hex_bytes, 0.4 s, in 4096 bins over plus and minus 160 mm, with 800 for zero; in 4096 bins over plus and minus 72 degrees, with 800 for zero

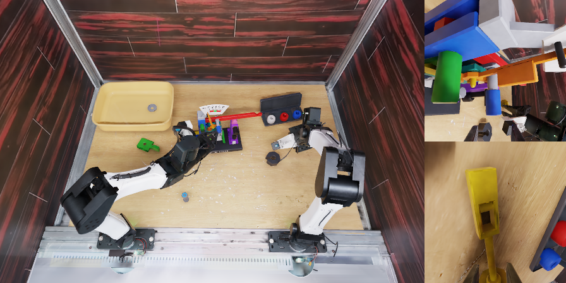R 336 938 534, -1 90 44, -29 -43 86, 24. L -4 802 473, 54 33 78, 46 -89 5, 29. Camera 981, -1 87 49, 100 1 0

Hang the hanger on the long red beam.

7F48008B2800800800BF0800800800800800800AF1
